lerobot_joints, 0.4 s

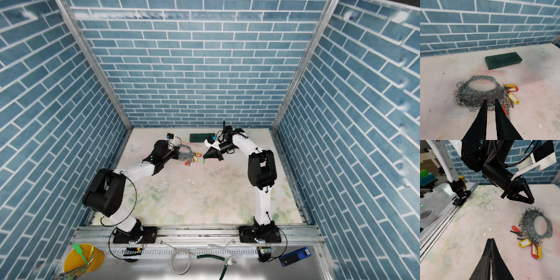R joints 17 121 101 -68 -68 -81, 347 -34 186, -26 89 -36, 96 24 -11, 2. L joints -20 96 52 15 0 -7, 443 141 141, 82 -29 -49, -28 -95 10, 14. Camera -131 -50 894, 65 -1 -76, -1 -100 1
{"right_j1.pos": 17.1, "right_j2.pos": 121.3, "right_j3.pos": 101.3, "right_j4.pos": -68.3, "right_j5.pos": -68.3, "right_j6.pos": -81.4, "right_grip.pos": 2, "left_j1.pos": -20.1, "left_j2.pos": 95.6, "left_j3.pos": 51.5, "left_j4.pos": 14.6, "left_j5.pos": -0.4, "left_j6.pos": -7.3, "left_grip.pos": 15}

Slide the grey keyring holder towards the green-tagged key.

{"right_j1.pos": 17.1, "right_j2.pos": 121.3, "right_j3.pos": 101.3, "right_j4.pos": -68.3, "right_j5.pos": -68.3, "right_j6.pos": -81.4, "right_grip.pos": 0, "left_j1.pos": -21.8, "left_j2.pos": 104.3, "left_j3.pos": 58.4, "left_j4.pos": 10.5, "left_j5.pos": -15.4, "left_j6.pos": -25.9, "left_grip.pos": 14}
